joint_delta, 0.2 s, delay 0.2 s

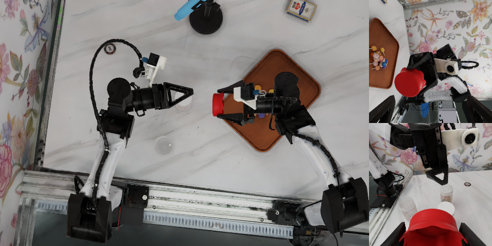R joints 26 98 62 8 -68 -19, 300 18 226, -10 98 -17, 99 8 -12, 68. L joints -5 76 43 22 70 -73, 310 120 276, 26 -96 -6, -10 -9 99, 93. Camera 131 116 1333, 9 0 -100, 11 -99 1

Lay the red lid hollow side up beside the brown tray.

R433440546158546284458 L534533648128352772500
